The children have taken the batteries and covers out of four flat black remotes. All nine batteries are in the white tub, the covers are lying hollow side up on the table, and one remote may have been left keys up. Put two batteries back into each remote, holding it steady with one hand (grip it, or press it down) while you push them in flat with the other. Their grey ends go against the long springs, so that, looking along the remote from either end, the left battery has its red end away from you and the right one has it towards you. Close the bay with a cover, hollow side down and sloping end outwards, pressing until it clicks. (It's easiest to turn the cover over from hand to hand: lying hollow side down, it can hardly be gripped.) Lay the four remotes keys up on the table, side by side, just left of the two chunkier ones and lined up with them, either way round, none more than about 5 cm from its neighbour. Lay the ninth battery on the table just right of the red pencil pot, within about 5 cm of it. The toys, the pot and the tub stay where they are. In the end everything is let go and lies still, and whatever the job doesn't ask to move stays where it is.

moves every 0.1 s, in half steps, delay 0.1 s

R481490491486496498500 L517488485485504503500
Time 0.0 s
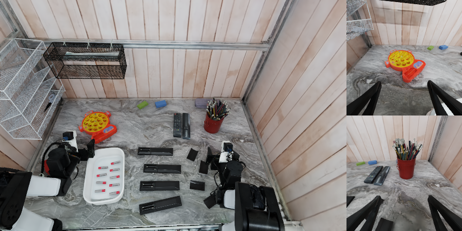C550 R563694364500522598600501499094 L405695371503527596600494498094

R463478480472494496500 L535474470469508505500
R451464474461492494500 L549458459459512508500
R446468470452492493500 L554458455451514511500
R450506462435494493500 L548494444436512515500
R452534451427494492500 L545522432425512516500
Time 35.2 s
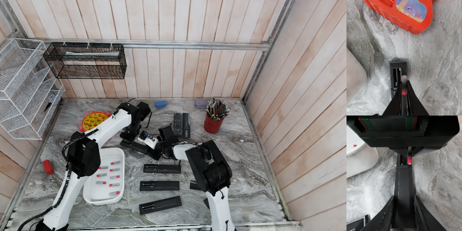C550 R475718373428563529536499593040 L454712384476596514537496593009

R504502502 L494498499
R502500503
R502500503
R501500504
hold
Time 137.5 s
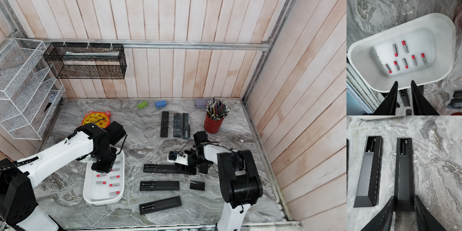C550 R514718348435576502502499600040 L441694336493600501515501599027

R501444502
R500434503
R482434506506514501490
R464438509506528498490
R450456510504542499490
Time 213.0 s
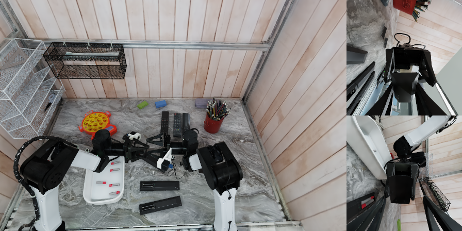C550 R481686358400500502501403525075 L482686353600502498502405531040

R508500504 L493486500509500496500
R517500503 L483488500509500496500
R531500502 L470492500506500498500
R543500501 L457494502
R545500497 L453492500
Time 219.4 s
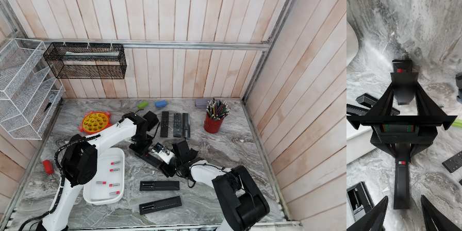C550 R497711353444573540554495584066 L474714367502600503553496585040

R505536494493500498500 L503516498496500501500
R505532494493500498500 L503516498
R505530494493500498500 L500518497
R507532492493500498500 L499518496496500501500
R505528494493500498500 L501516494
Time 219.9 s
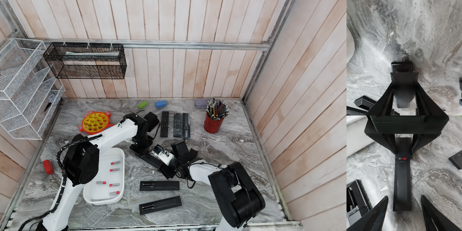C550 R497716352446575537554497584066 L474715367501600502553498585040

R505524494 L501518494
R505522494 L498518494496500501500
R505520494 L499516496
R505518494 L499514496
R505520494 L499514496
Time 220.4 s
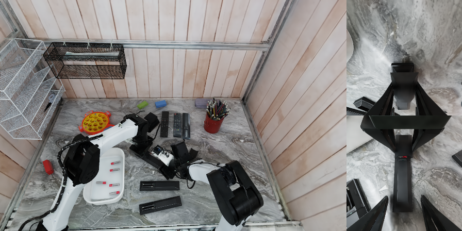C550 R497717352446575537554497584066 L474716366501600501553499585040

R507520492 L499512496
R507520492 L499510496
R506518491 L499510496
R504512492 L500510497
R502506493 L502508496
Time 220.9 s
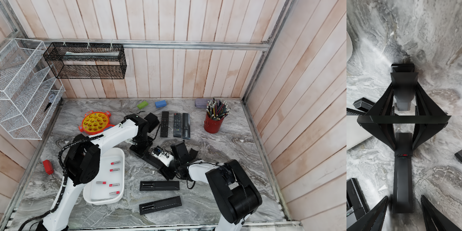C550 R498719351446576536554498584066 L473717366500600501553499585040

L502506496
L500504497
L500504497
L500504497
L500504497
L499504498
L500492500502500499500
L502480503503500498500
L503480500503500498520
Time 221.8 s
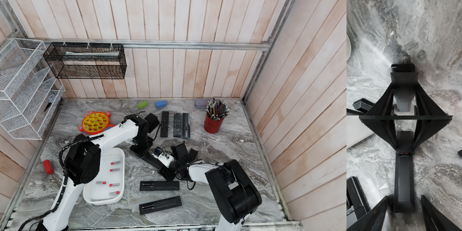C550 R498719351446576535554499584066 L473717366500600501553499585040

L501480502503500498520
L501482502503500498514
L500480500
L502478503
L504476505
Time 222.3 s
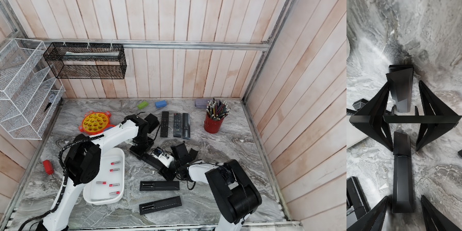C550 R498719351446576535554499584066 L474718366501600500553500585058

L505454506509500496500
L506436508511500492500
L507424510514500489500
L507426510514502489500
L505440506511502492500
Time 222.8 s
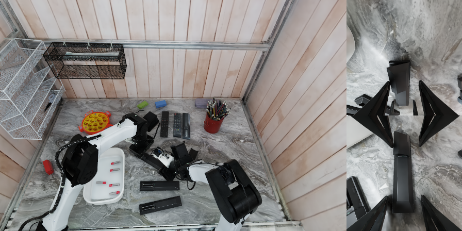C550 R498719351446576535554499584066 L474713367504600503553495585058

L502458503506500495500
L494478502503500500500
L490486503500502503500
L488488504
R500500500499500498462 L492494503500502503460
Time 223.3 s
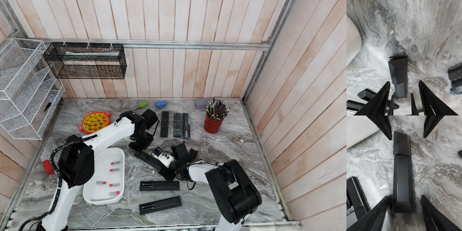C550 R498719351446576535554499584066 L474709367505600505553493585058

R500500500499500498462 L495498504500502503460
R500500500499502498479 L495504504498502504468
R501500502499502498488 L495508504498502504488
R501500502499502498488 L496508505498502504494
R502500503499502498487 L498510504
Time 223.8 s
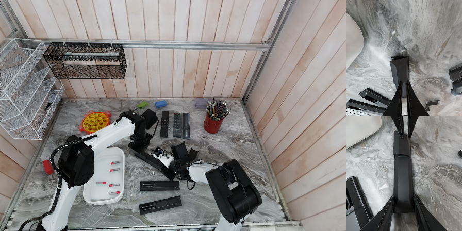C550 R498719351446576535554499584041 L474709366504600504553494585008

L496510505
L495508504
L496508505
L496508505
L497508502
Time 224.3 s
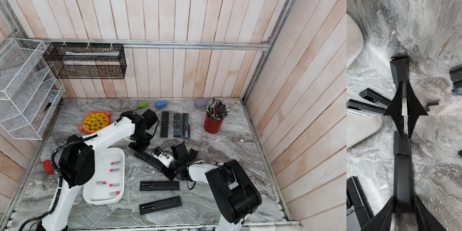C550 R498719351446577535554499584041 L474710366504600504553495585008

L496504501
L496500501
L497500502
L498500504
L498500504
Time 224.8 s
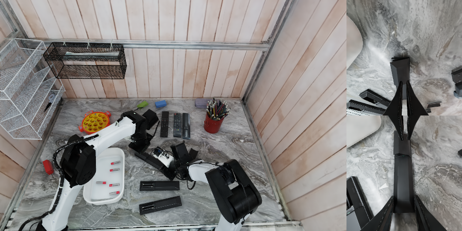C550 R498719351447577535554499584041 L474710366503600503554496584008

hold
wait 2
L495504504
L489508506498496501500
L490520503496496501500
L492530499492498503500
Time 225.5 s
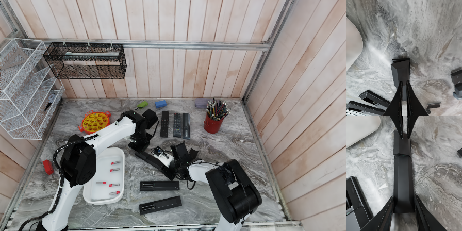C550 R498719351447577535554499584041 L473711367503600503554496584008

L494538492491500504500
L496542488492500506500
L494542485492500506500
L490556480488500507500
L485568473484500509500
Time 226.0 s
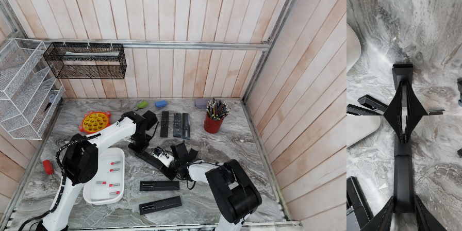C550 R498719351447577535554499584041 L472714367501600501553499585008

L482576469483500510500
L481578467482500513500
L478584464481500514500
L477590462479500513500
L475594459478500514500
L474600457476500515500
L472602456476500515500
L471606454476500518500
L472606456476500518500
L472606456475500516500
L472606456475500516500
L471606454475500516500
L471606454476500518500
L472606456476500518500
L472606456475500516500
L472606456475500516500
L472606456475500516500
L478578464482500513500
L483550473489500508500
L489524481494500505500
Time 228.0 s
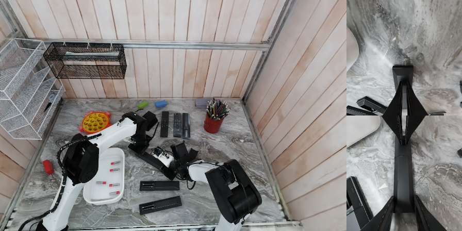C550 R498719351447577535554499584041 L472715367501600501553499585008

L492500489498500501500
L499474498503500498500
L503448508510500493500
L502440506510500493500
L504430505508500494500
R500478500 L502416506521500487540
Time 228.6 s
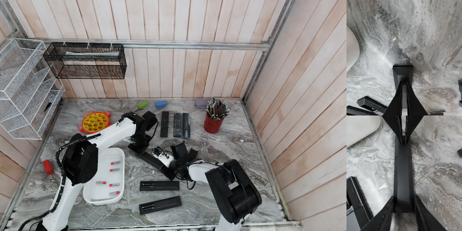C550 R498719351447577535554499584041 L472714367501600501553499585008

R500456500 L502404506533502481540
R500442500 L500408503545502477540
R500432497 L506412511555504470535
R494424502502506513490 L514424522561504468526
R490424503501514522490 L522430526562504467509
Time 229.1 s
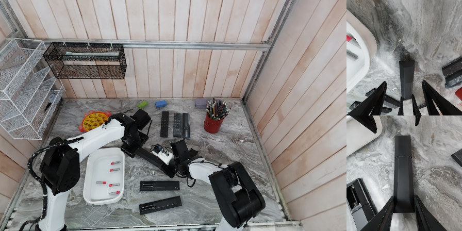C550 R498713352447577536555499584041 L468703364510598519552479583080

R484428505497522532490 L527428533567504466500
R476430508494524539490 L527422533568504465500
R472432509494524546490 L528414531570506463500
R468432511495524551490 L531406532572506462500
R467432509495522554490 L531402532573506461500
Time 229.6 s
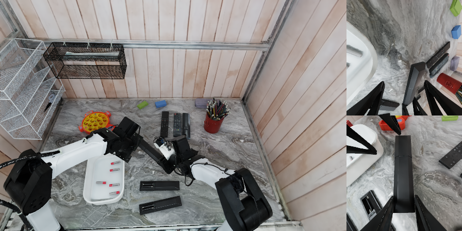C550 R495705354440568541567515573041 L465698365522586546548449571081

R467426512496522555490 L530400530573506461500
R465420516497520557490 L530398527573506461500
R465416516497518560490 L529392526574506463500
R465414516497516560490 L527386523576506461500
R466414515497514560490 L525380521578506460500
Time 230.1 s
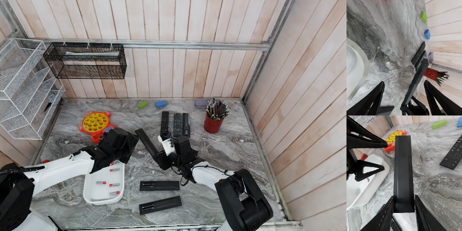C550 R490699356431555546570538560041 L465693365533567567542426553081

R468418514495510558490 L523374518579506459500
R468422514494508559490 L521370515579506459500
R468426511493504558490 L520366510581506458500
R470432510490504557490 L516360505581504458500
R472430509490500557490 L514358502582504457500
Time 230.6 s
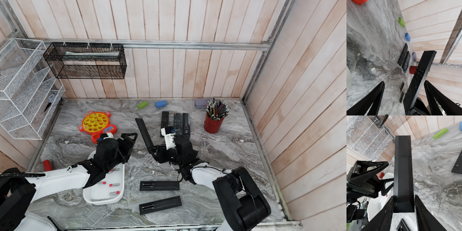C550 R485689359421535550559564549041 L465687367541538583531409526081

R472428509490498557490 L510364497581504458500
R472426509490496557490 L506374491580504461500
R472420509492494556490 L502372486580504461500
R473414510492492556490 L500376483567504466500
R474408512494490556490 L497386480553504471500
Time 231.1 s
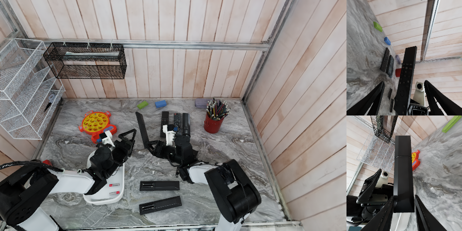C550 R479684362413516547535587534041 L466678369545501589518402493081

R480414510503492545490 L498398477539504476500
R483416507505490541490 L499420476531504482500
R485420503504490536490 L499436478524504485500
R485422506504490536490 L499442478522504486500
R490434503507492527490 L499448481519504489500
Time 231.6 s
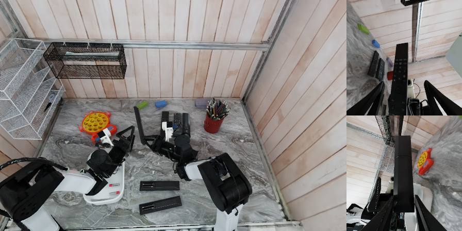C550 R476677364410502543515595527041 L466672369544491589512402483081

R493440500508492524490 L498452484517504490500
R493442500509492523490 L501456487514504489500
R491442502508492524490 L502462489511504492500
R492444503507492522490 L504476492508504494500
R494444502507492522490 L504490495
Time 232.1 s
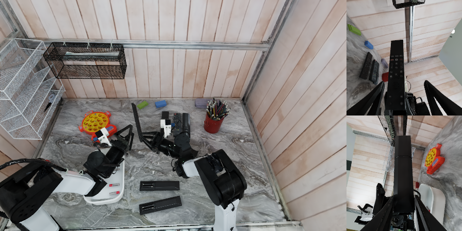C550 R474673365408493539502598521041 L465666367544482588508403476081

R497448500510496517490
R499454498512498513490 L503508500
R500462497514500509490 L501510502
R502464499516502508490 L501508502
R502466499516502505490 L500508503
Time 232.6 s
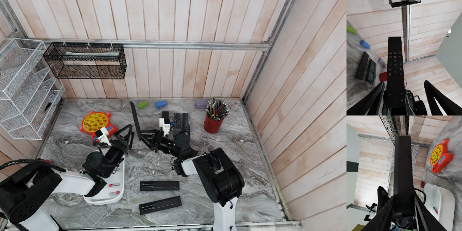C550 R473671365407489536495598518041 L466664366545480587506404474081

R503466500516502505490 L500508503
R503470500515502504490 L500508503
R502476499512502503490 L500508503
R502484499510502503490 L500508503
R503490500506502501490 L500508503
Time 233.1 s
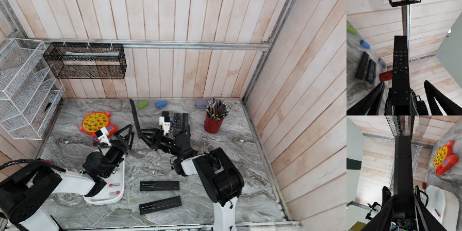C550 R473668365408485536492597523041 L466664366545480587506404474081

R501494502 L500508503
L500508503
L501508502
L501506502
L501506502
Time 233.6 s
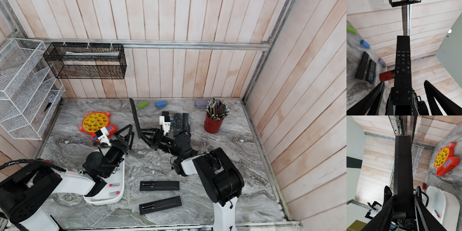C550 R473667365408484535492597525041 L466664366545480587506404474081

L500504503
L501504502
hold
hold
hold
hold
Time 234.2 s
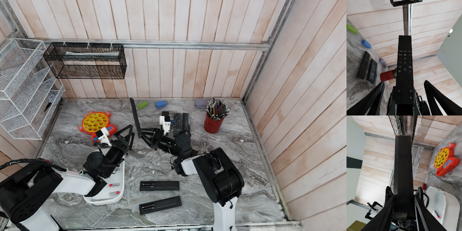C550 R473667365408483536492597525041 L466665367546481587507403475081

hold
hold
hold
hold
hold
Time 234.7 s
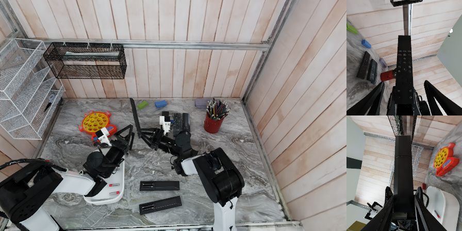C550 R473667365408484536493597524040 L466665367546481587507403475081

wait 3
L502494516
L506490528
L510486534
L510486530
L506488525
L508492521
L508490521
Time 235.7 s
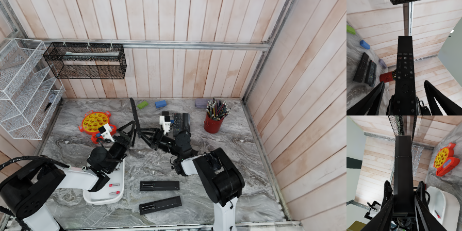C550 R473667365408484536493597525040 L468665371545481587507403476081

L508490521
L506490518
L505490516
L505490516
L504490512
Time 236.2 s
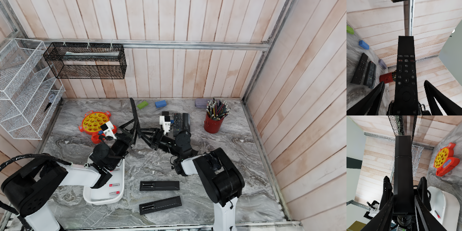C550 R473667365408484536493597525040 L470664374545482587507403476081

L502490509
L500490507502500499460
L499490506502500499460
L499488506502500499465
L499492506502500499485
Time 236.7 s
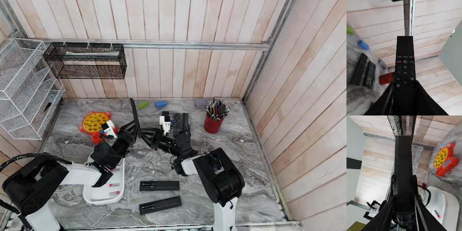C550 R473667365408484536493597524040 L470664375545482587507403476041

R500496497 L499492506502500499488
R500496497 L498492504502500499488
R499498496 L500494503502500499488
R499498496 L498494501
R499498496 L498494501
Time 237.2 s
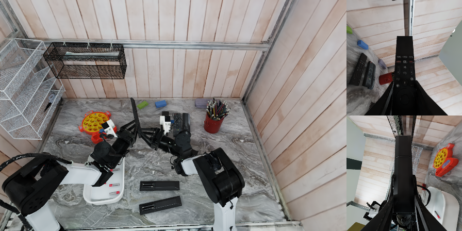C550 R473667366408484537493597524040 L470664375546482587507403476040

R499498496 L497494502
R499498496 L498496501
R499498496 L497496500
L497496500
L497496500
R499500496 L497496500
L497496500
L497496500
L497496500
L497496500
L497496500
L497496500
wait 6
R499502498500498500536
R499502498500498500536
R498506501497500500524
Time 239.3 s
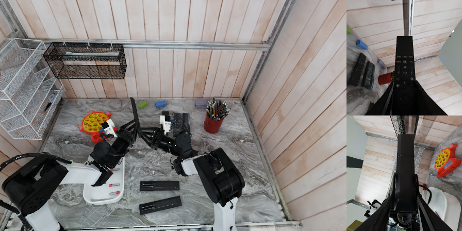C550 R473665365408482535491596527063 L470663376546481587507403476040

R500518510490504497500 L508500494
R501522514486506495500 L512500493
R501522514486506495500 L512500493
R510524510488506497500 L505502486
R519520506490504497500 L499504481
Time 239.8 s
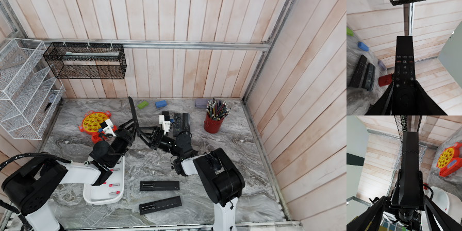C550 R473665364408482534491596527075 L469663376544481588506403476040

R530516497493504498500 L492506469
R540510493 L484506457
R546506491 L480494453
R543504491 L481480454509500496490
R545510480513498491500 L489490476508496507490
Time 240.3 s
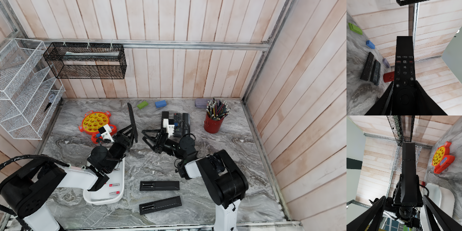C550 R479669362408485537493597522075 L466668371545486588509402480040

R546516471521496482500 L499508496504492519490
R544522465533494471500 L507522517499488533490
R535532467538492464500 L515534534495486544490
R528546467539490459500 L523540545491486552490
R525558467537490456500 L524548549489486556490
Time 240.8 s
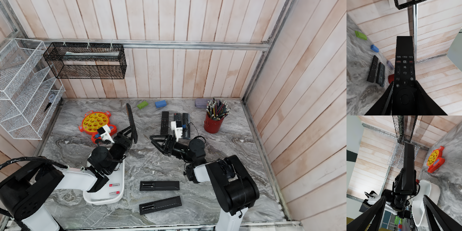C550 R486670358406491534504593536075 L466669373542490590522405479040

R527564465536488454500 L526566548482488560490
R527564465534486455500 L526576548479488563490
R528566464535484457500 L523578548477490564490
R529570461532482456500 L522574546479492563490
R529574459531480457500 L520574545476494562490
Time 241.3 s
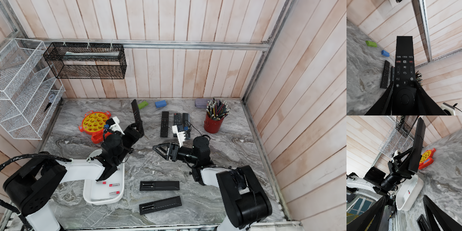C550 R491677352405507529523578557075 L471675383536508593550414488040

R528572457531478457500 L520576545476496562490
R530572456530476460484 L519576543475498563490
R530568456530474460484 L518576541475498563490
R530564456530472463491 L514576539475500563490
R530556456530470463500 L511576539475500563490
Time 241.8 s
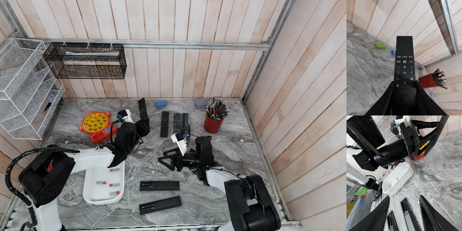C550 R497688345407528523535555576060 L477684394528529591576436497040

R530550456531468465500 L510576537472502563490
R530548456531468467500 L509576536472504563490
R531550455531466467500 L506576535469506563490
R532552456528466467500 L504576532469506563490
R535550457528466467500 L501578532466508562490
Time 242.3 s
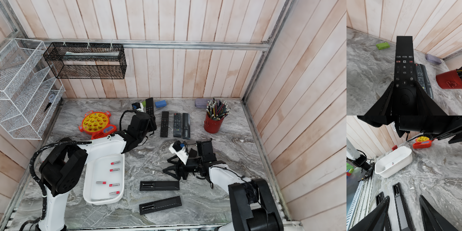C550 R502695339410541515529532590060 L482691403521546587591459500040

R535550457526466468500 L500580527466510562490
R532548456521468472500 L494582519467508557490
R528542460517470475500 L486582508470508550490
R523534468511474482500 L478578501474504542490
R518526474507480485500 L477568499477502537490
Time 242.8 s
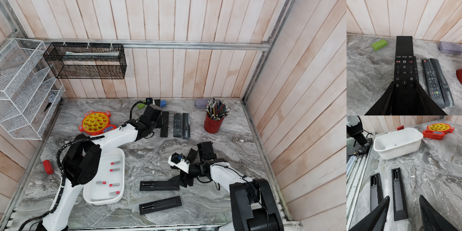C550 R507702334417555508515509598060 L487699410513561578598483497040

R518524477503482488500 L476554498485500526490
R517524475499484488500 L476544495490498520490
R515524477499484488500 L475538493492498516490
R515524477497486490500 L476540495492496513490
R515524477496486491500 L476544495492496513490
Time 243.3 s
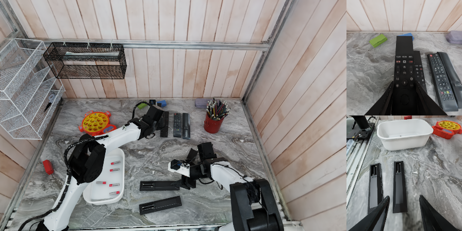C550 R509705331421562505504497600060 L487704410510566575599491494040

R515524477494488492500 L476548495494496512490
R512520479491492494500 L476546495494496512490
R510516483488496497500 L478542497494496512490
R508514484486498498500 L479536498496494511490
R507512485484498499500 L479532498496494511490
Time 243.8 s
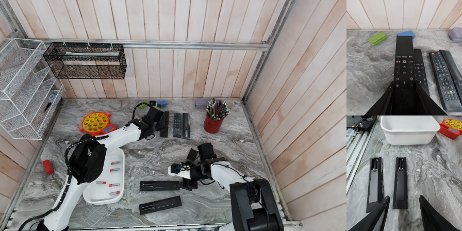C550 R510707330423564504499493600060 L486706410510567574600492494040

R504512485486500501500 L479530498497494510490
R505512486484500502500 L479528498496494508490
R503508488486500501500 L482526499496496508490
R502504489488500501500 L486522498495498506490
R497498492494498502500 L488516497496498505490
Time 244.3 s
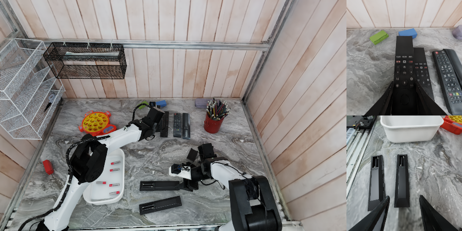C550 R511709329424565501499498600060 L485709410507567574600495496040

R496496495 L490508497
R496496498 L495504496
R496496498
R497498500
hold
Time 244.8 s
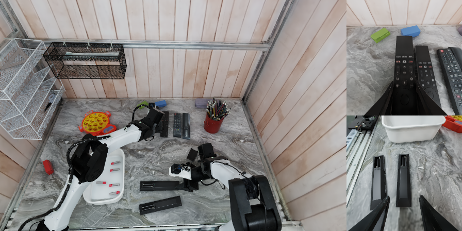C550 R511708328424565500499499600060 L484711410505568573600496497040

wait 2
L502496499
L501496502
R500516500 L496512498498500501490
R501528502 L493522498
R502538499 L492532496497498502490
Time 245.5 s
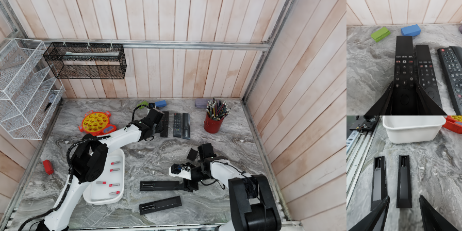C550 R511709329424565499498500600060 L483712409504569572600497497040

R502532496 L493526498
R504528495 L498518504
R503524498 L500516503
R502526496 L500516503502498499490
R504528495 L501518504
